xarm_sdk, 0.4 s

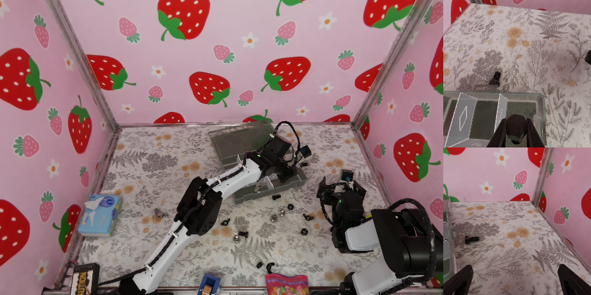R 359 -353 115, 93 -29 -22, -27 -96 12, 96. L 432 -215 87, 29 -70 -65, -95 -31 -10, 23. Camera -124 46 900, 64 1 -77, 0 -100 -2
right.set_servo_cartesian([358.7, -353.3, 115.1, 151.9, -75.5, 11.6])
right.set_gripper_position(850)
left.set_servo_cartesian([431.9, -215.4, 87.2, -171.4, -48.6, -78.5])
left.set_gripper_position(207)

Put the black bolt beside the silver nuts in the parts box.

right.set_servo_cartesian([358.7, -353.3, 115.3, 151.9, -75.6, 11.6])
left.set_servo_cartesian([442.6, -228.7, 63.6, -172.3, -48.4, -76.5])
left.set_gripper_position(0)
